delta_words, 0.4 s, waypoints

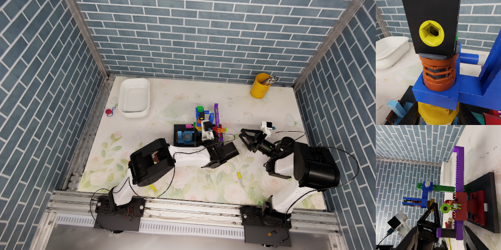R 269 780 416, -80 4 60, 11 99 8, 54. L 78 781 438, -27 22 94, 96 2 27, 45. Camera 911, 2 86 51, 100 -2 0

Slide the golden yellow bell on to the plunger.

R right 0 tipaway 0 open 1 L left 6 up 2 away 12 tipaway 1 ccw 1 tipright 1 close 11
